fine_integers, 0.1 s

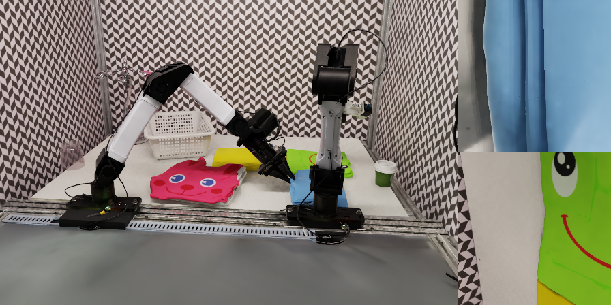R 359 -358 181, 69 0 -72, -72 1 -69, 27. L 166 -221 49, -8 -73 -68, -5 -68 73, 9. Camera -955 -148 541, 93 10 -34, 10 -99 0
35921,-35771,18065,-17620,17816,-7167,2685,16634,-22065,4861,23206,-947,-729,881

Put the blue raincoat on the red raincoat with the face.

35949,-35777,18091,-17604,17811,-7180,2714,16842,-22288,5337,23040,-969,-585,0
